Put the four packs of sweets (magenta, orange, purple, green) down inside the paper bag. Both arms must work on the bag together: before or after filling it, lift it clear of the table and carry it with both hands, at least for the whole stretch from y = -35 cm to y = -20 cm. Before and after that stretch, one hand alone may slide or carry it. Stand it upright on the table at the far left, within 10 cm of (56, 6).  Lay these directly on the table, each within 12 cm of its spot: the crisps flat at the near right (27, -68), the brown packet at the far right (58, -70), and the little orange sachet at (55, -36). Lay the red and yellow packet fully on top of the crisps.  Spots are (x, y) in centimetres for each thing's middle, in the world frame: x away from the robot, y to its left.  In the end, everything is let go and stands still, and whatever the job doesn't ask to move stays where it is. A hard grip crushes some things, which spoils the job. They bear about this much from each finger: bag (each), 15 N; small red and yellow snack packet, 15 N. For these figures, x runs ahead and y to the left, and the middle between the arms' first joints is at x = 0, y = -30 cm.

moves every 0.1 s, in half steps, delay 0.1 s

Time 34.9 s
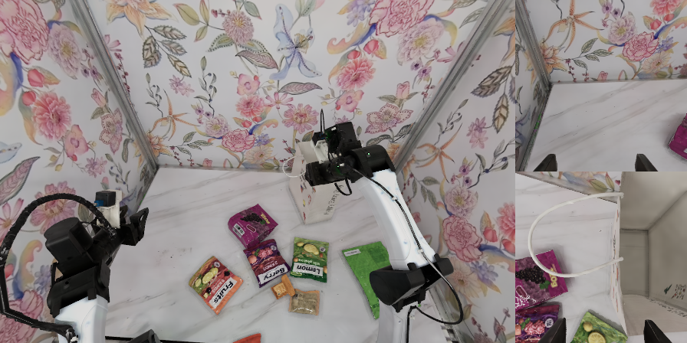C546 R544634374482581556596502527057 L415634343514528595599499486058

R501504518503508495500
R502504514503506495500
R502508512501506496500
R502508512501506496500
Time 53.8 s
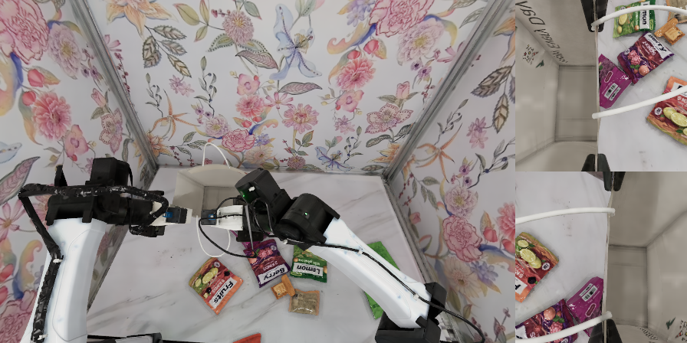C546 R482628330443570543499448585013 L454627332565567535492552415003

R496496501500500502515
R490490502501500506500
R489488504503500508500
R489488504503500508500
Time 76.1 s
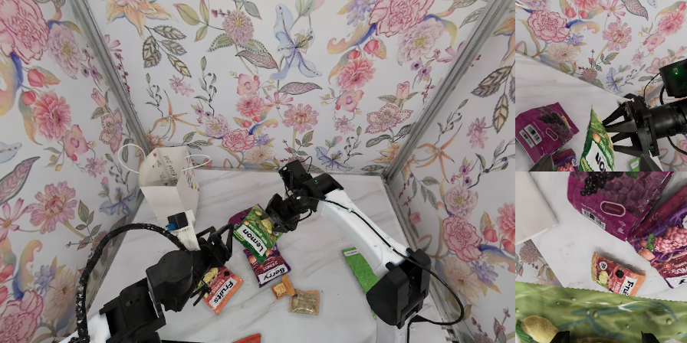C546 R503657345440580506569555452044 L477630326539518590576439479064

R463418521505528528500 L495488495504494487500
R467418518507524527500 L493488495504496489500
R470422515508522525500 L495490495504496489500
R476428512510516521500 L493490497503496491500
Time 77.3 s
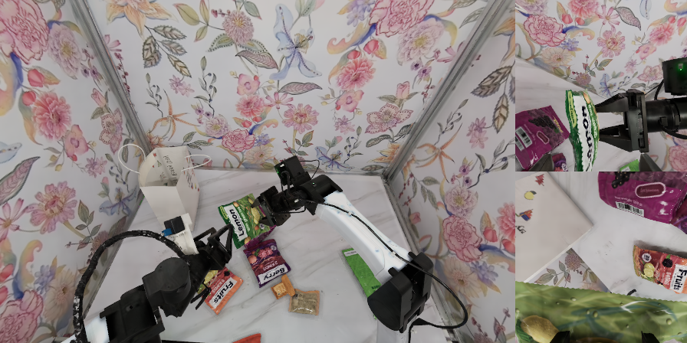C546 R496650349432572515548558434044 L477628325539513591573435478064

R493446505514502512500
R493446505514502512500
R493450505514502510500
R494462503512500508500
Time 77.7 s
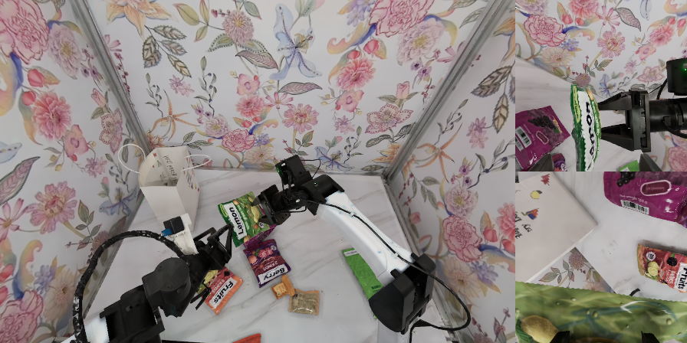C546 R496647349431570518545561435044 L477628325539513591572434478064

R495478505507500505500
R499494504
R499502504
R500506502
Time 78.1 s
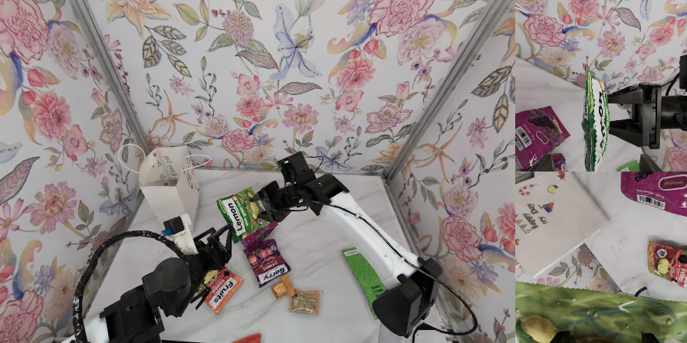C546 R495643349429567520544565438044 L477628325539513591572434478064

R500506502
R500508502
R500508502
R500508502
R500508502
R500508502
R500506502
R500506502 L515510526491506504500
R500508502 L524516546485512505500
R500510500 L524512546484514503500
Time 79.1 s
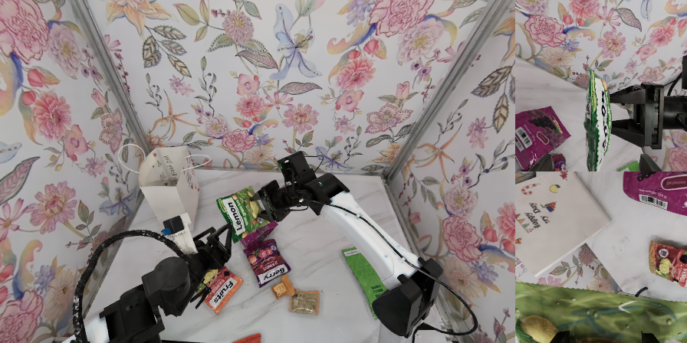C546 R495642349428567520543565438044 L476629328537515592573435481064

R500510500 L537510538484518501500
R500512500 L541504523487520498500
R502510500 L534494522491516497500
R502508500 L528490521493514497500
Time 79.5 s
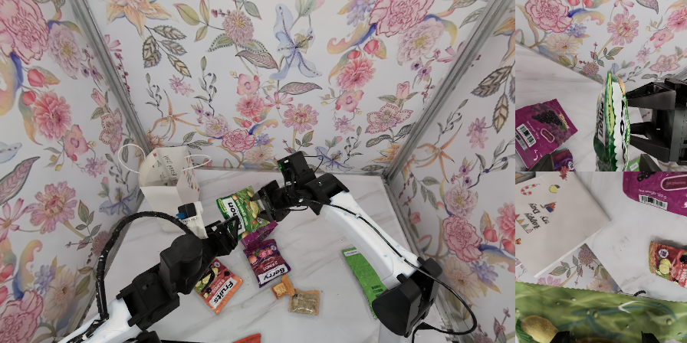C546 R495643349429567520544565438044 L481635335542525588575436483064

R502506500 L521486515495510497500
R502506498 L519484513497508494500
R502506498 L518484511499506494500
R502504500 L517486513501504496500
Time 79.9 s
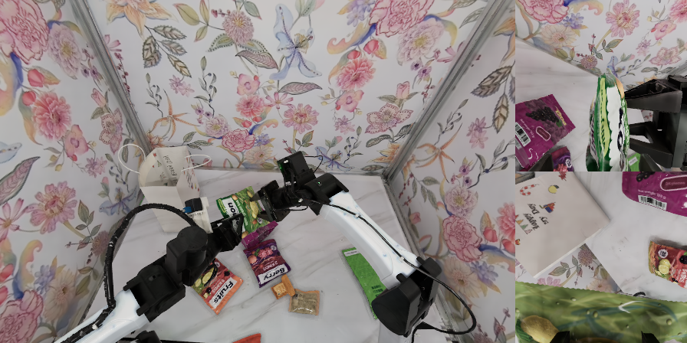C546 R495643349429567520544565438044 L483636337544528585575436482064

R502504500 L517486515501504496500
R502504500 L515480514503504493500
L513478514503502493500
L513476514505502493500
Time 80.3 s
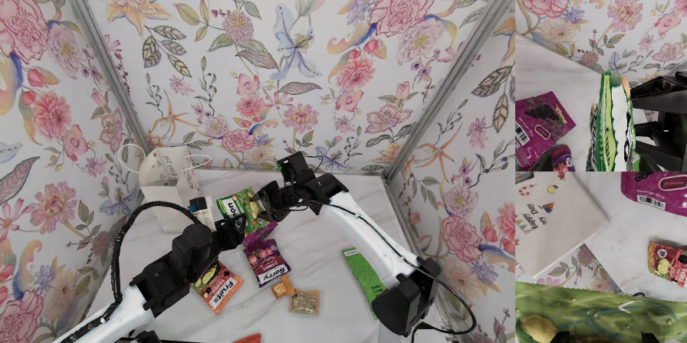C546 R495643349429567520544565437044 L485638338545530584575436483064

L512474512505502493495
L510474508505502493495
L507472507505502493495
L505472505505502493495
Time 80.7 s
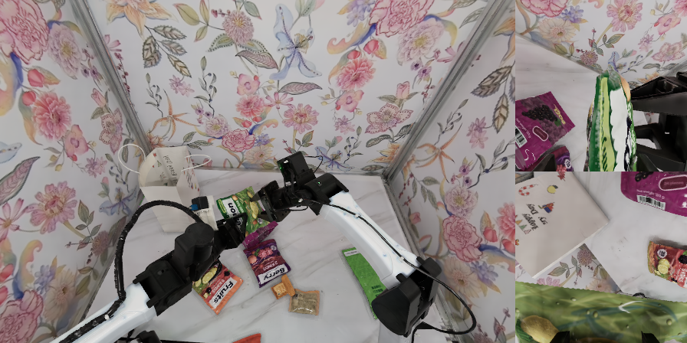C546 R495643349429567520544565437044 L486638339545529584575436482059

L505474505503502493495
L505474505503502495495
L505478505503500495495
L503486504502500498495
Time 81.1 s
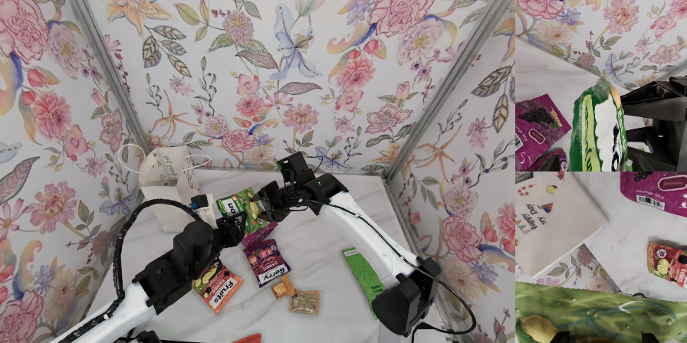C546 R495643349429568520544564437044 L486636340546527585573435481052

L502496502500500498495
L500500500500500500495
L500500500500500500495
L500500500500500500495
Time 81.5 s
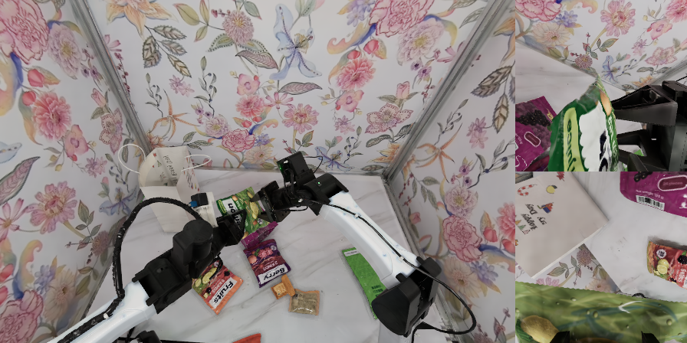C546 R495643349429568520544564437044 L486635340546526585573434481045

L500500500500500500495
L500500500500500500495
L500500500500500500495
L500500500500500500495
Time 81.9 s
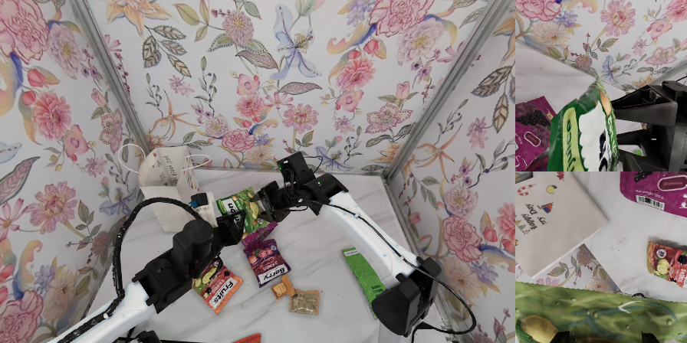C546 R495643349429568520544564437044 L486635340546526585573434481038

L500500500500500500495
L500500500500500500495
L500500500500500500495
L502500498500500500495
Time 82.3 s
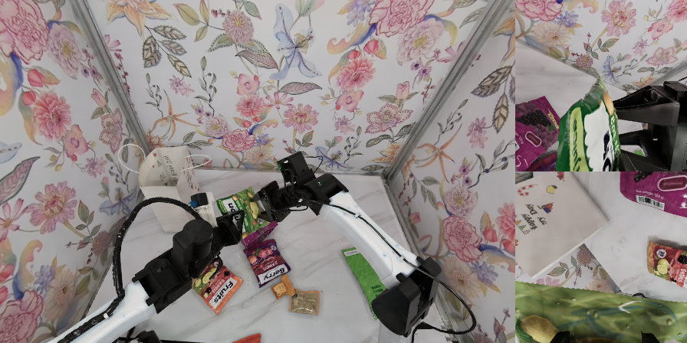C546 R495643349429567520544564437044 L486635340546527585573434481032

L502500498500500500495
L502498498500500500495
L500498500500500500495
L500498500502500498495
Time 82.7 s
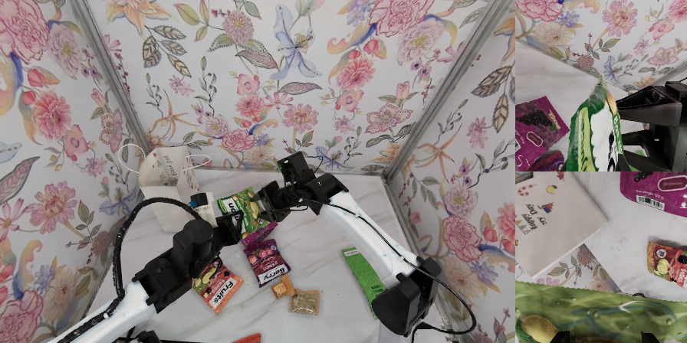C546 R495643349429567520544564437044 L486636340545527585573435482027

L502498500502500498495
hold
hold
L500498500500500500508
hold
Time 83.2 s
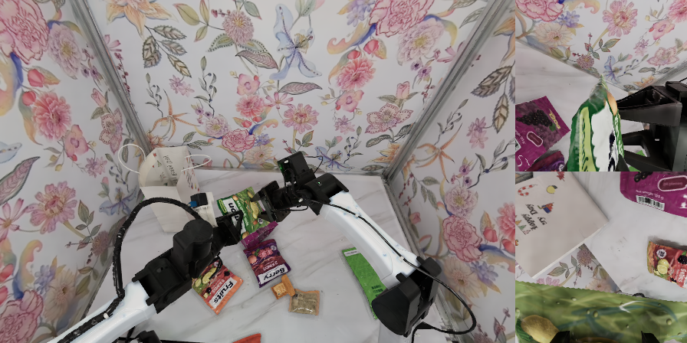C546 R495643349429567520544564437044 L486636340545527585573435482026

hold
hold
R500500500500500500514
R500500500500500500513
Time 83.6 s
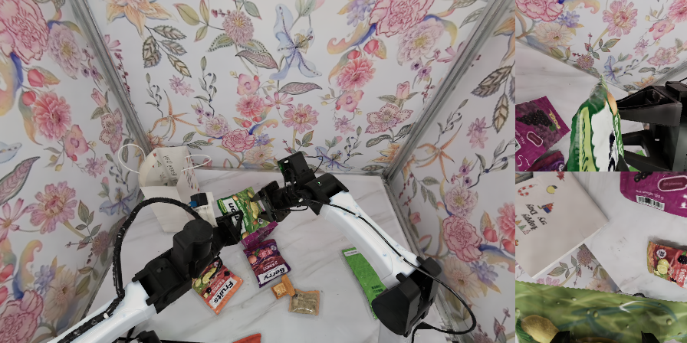C546 R495643349429567520544564437048 L486635340545527585573434482026

R500500500500500500508
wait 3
R515486495
R531472490
R550452483 L491492508500500502500
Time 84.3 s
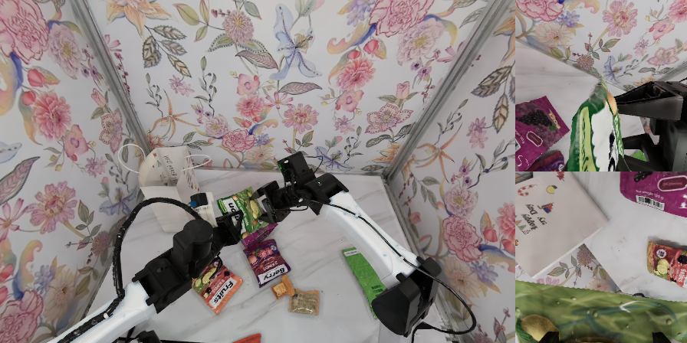C546 R496644349429568519544564437056 L486636340546527585573434482026

R565430476 L484486513499498506500
R569420476 L480482516499496508500
R566428462509490494510 L461474529501492516500
R562446448512480488510 L444474540498490523500
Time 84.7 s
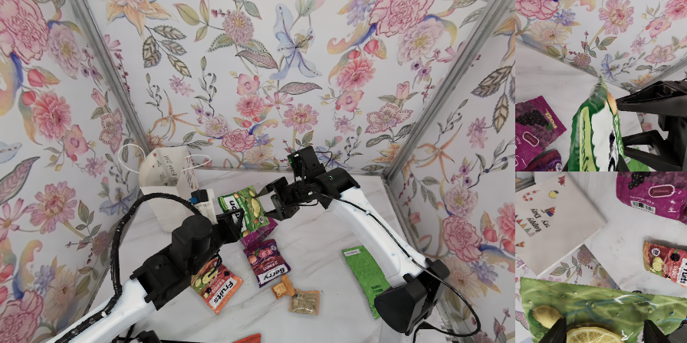C546 R504638349430569519544563437060 L485632342546527584573435481026

R547474445513470481506 L435474546495490529500
R542494448514464477500 L435476544491494532500
R531496458513470481500 L454496526491498528500
R525508467513468479500 L454500524487500529500
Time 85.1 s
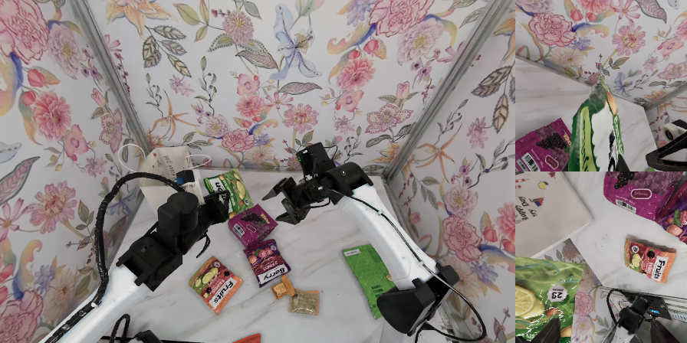C546 R509637343434574513559561447066 L474622351536530588580442487026

R522524474512468478500 L450502525485500531500
R517528481512472478500 L448498529487500529500
R515542483510470476500 L444490530489498528500
R512550486510470474500 L444492528487500531500
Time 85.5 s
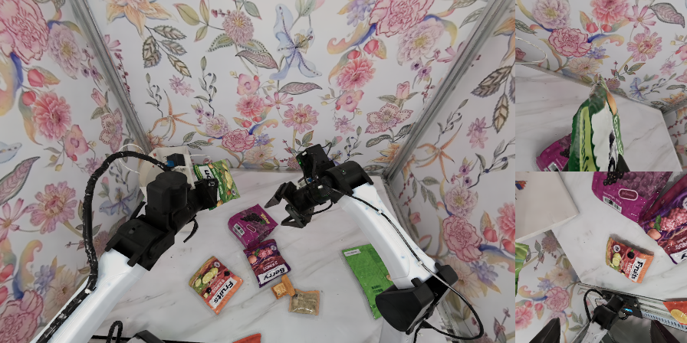C546 R511640341439579509570559459066 L467618356530537588586450491026

R507552484508470474500 L446494528487500529500
R505558485507468472500 L440494529487500529500
R507564484505468471500 L436496528485500529500
R508562486505470473500 L440498527485500529500
